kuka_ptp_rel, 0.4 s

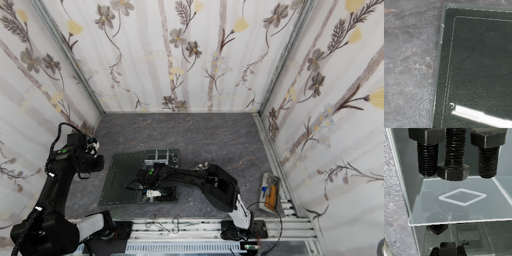R joints 70 116 92 -72 6 -22, 136 24 71, 6 -15 -99, 100 3 6, 12. L joints 16 67 59 -64 3 5, 238 365 162, 32 5 -95, 16 -99 0, 20. Camera -130 -74 887, 64 0 -77, -1 -100 0

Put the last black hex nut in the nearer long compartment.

R: PTP_REL {A1 -0.18, A2 -0.06, A3 -3.18, A4 3.22, A5 0.05, A6 -0.29}
R: GRIP(0.0)
L: GRIP(19.9)
